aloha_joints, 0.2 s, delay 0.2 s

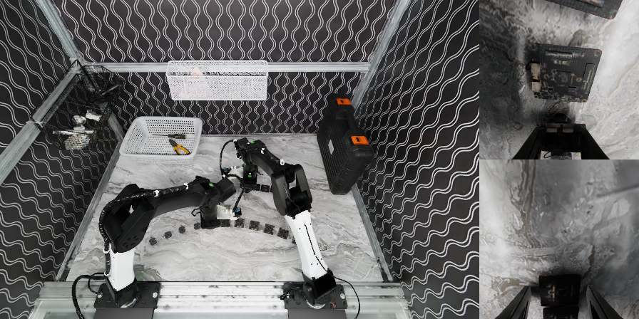R joints 26 139 117 -66 -4 -59, 427 -92 14, -1 8 -100, 100 -9 -2, 56. L joints -48 113 77 -54 -3 35, 245 54 27, 2 5 -100, -99 -14 -2, 37. Camera -125 -62 879, 63 0 -78, 0 -100 0
[-0.842, 1.977, 1.335, -0.948, -0.051, 0.606, 0.40, 0.446, 2.429, 2.043, -1.146, -0.072, -1.038, 0.61]

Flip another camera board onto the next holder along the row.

[-0.840, 1.971, 1.328, -0.935, -0.051, 0.608, 0.34, 0.446, 2.429, 2.043, -1.146, -0.072, -1.038, 0.61]
